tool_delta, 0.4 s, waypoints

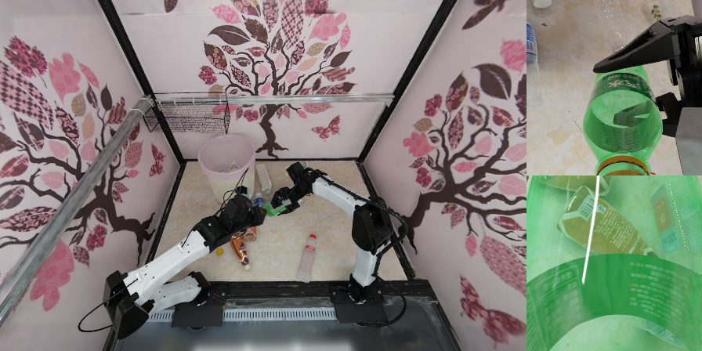R 54 742 435, -65 75 -11, -50 -31 81, 57. L -14 663 366, 54 60 59, 79 -60 -11, 28. Camera 897, -1 77 64, 100 1 0

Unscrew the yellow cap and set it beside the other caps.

R502501500500500500490 L498502486499498497489
